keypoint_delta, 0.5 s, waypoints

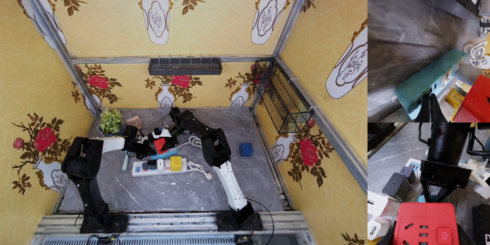R -136 773 492, -72 62 -33, -40 2 91, 59. L -183 840 481, 71 70 11, 65 -71 27, 0. Camera 882, -1 76 65, 100 1 0

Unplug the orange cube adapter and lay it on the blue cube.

R532430486482500539515498465 L494460497492509498491508497
